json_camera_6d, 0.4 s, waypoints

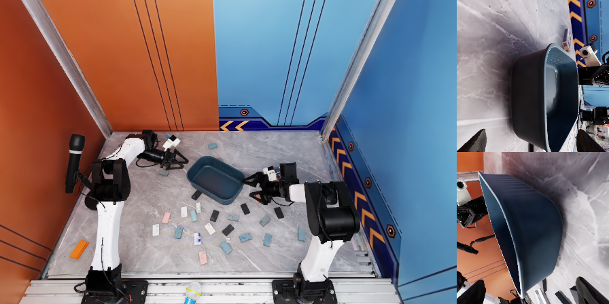R 84 149 929, -83 6 55, 40 75 53, 83. L -202 53 1007, 90 30 33, 42 -32 -85, 81. Camera 872, -1 -65 -76
{"right": {"position": [0.084, 0.149, 0.929], "rotation": [0.380, -0.661, 0.648, 0.399, 0.749, 0.530], "gripper": 0.083}, "left": {"position": [-0.202, 0.053, 1.007], "rotation": [0.150, -0.897, 0.416, 0.419, -0.323, -0.849], "gripper": 0.081}}

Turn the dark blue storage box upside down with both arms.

{"right": {"position": [0.077, 0.148, 0.926], "rotation": [0.351, -0.635, 0.689, 0.377, 0.769, 0.517], "gripper": 0.082}, "left": {"position": [-0.188, 0.060, 1.001], "rotation": [0.176, -0.853, 0.491, 0.369, -0.405, -0.836], "gripper": 0.080}}
